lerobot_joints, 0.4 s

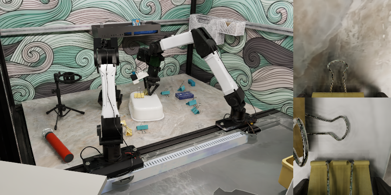R joints 29 127 107 -62 -8 -44, 390 -56 81, 5 19 -98, 96 -27 -1, 61. L joints -20 125 87 -38 1 9, 431 144 14, 22 -11 -97, -48 -88 -1, 73. Camera -756 567 603, 81 -43 -39, -47 -88 0
{"right_j1.pos": 29.1, "right_j2.pos": 126.8, "right_j3.pos": 106.7, "right_j4.pos": -61.7, "right_j5.pos": -8.4, "right_j6.pos": -43.8, "right_grip.pos": 65, "left_j1.pos": -19.9, "left_j2.pos": 124.8, "left_j3.pos": 86.6, "left_j4.pos": -37.6, "left_j5.pos": 1.5, "left_j6.pos": 8.6, "left_grip.pos": 78}

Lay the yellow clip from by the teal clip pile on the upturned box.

{"right_j1.pos": 29.1, "right_j2.pos": 126.7, "right_j3.pos": 107.4, "right_j4.pos": -62.4, "right_j5.pos": -8.3, "right_j6.pos": -43.8, "right_grip.pos": 66, "left_j1.pos": -19.7, "left_j2.pos": 125.9, "left_j3.pos": 86.6, "left_j4.pos": -38.2, "left_j5.pos": 1.8, "left_j6.pos": 8.8, "left_grip.pos": 41}
